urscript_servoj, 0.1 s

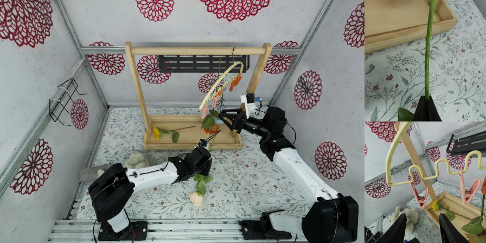R joints 9 75 58 14 -51 23, 351 -114 368, 49 87 -2, 80 -46 -40, 47. L joints -57 96 60 -11 -8 -34, 258 -59 122, 48 -50 -72, -44 -85 30, 4. Camera -122 59 891, 64 -1 -77, -1 -100 0
servoj([0.1565, 1.3057, 1.0168, 0.2359, -0.8979, 0.3982]) # right
rq_move(127) # right
servoj([-0.9968, 1.6746, 1.0450, -0.1863, -0.1362, -0.5889]) # left
rq_move(245) # left

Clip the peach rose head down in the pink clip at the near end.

servoj([-0.8843, 1.5400, 0.8595, 0.1917, -0.0395, -0.5678]) # left
rq_move(255) # left
